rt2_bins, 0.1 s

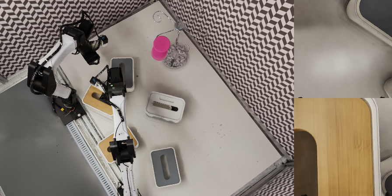R 180 201 113, -25 39 -89, 87 50 -2, 68. L 222 395 123, 16 -14 -98, 0 -99 15, 68. Camera 139 -219 1380, 15 22 -96, 83 -56 0

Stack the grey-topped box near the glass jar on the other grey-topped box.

0 137 130 132 131 127 116 67 128 128 128 128 128 128 73
